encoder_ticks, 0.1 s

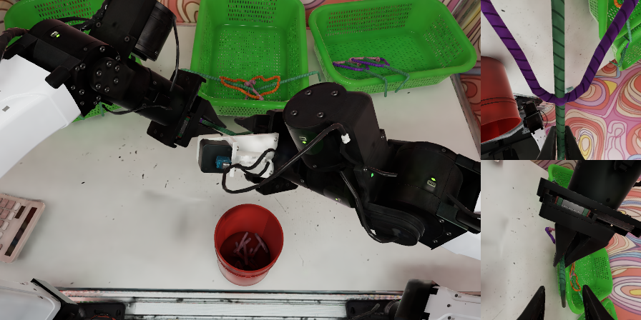R joints 58 70 67 -31 11 -48, 231 -4 279, 60 59 -54, 72 -11 68, 37. L joints -32 89 88 -59 32 -93, 269 35 241, 8 -67 -74, 79 -42 45, 7. Camera -16 15 690, 45 -3 -89, -1 -100 3
2704,2847,2812,1700,2168,1505,37,1690,3066,3044,1372,2416,990,7

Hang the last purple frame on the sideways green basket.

2698,2865,2808,1727,2164,1502,38,1690,3066,3044,1372,2416,990,4
